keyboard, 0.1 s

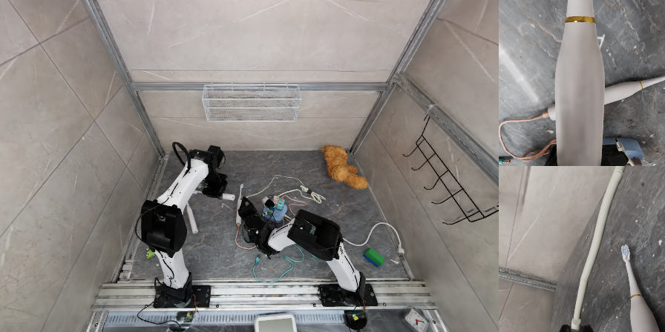R -14 794 476, -24 9 97, 37 93 1, 9. L -116 728 463, 17 98 4, 35 -10 93, 24. Camera 886, 0 76 65, 100 -1 0

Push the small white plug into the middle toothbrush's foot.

R> a7 r5 w3 i1 e1 j2 x9 L> a6 f5 w10 q3 j2 x24
